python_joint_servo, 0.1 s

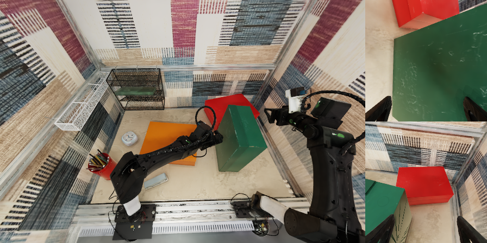R joints -23 68 85 -43 -27 -15, 347 -373 388, 91 8 -40, 11 -99 5, 85. L joints -53 103 79 -10 5 -63, 312 -125 187, 42 -71 -57, -6 -65 76, 93. Camera -42 57 796, 63 -1 -78, -3 -100 -1
right.servo_j([-0.409, 1.182, 1.481, -0.745, -0.463, -0.268])
right.gripper.move(0.085)
left.servo_j([-0.926, 1.805, 1.387, -0.178, 0.087, -1.104])
left.gripper.move(0.093)

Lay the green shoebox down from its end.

right.servo_j([-0.220, 1.242, 1.700, -0.983, -0.144, -0.202])
right.gripper.move(0.086)
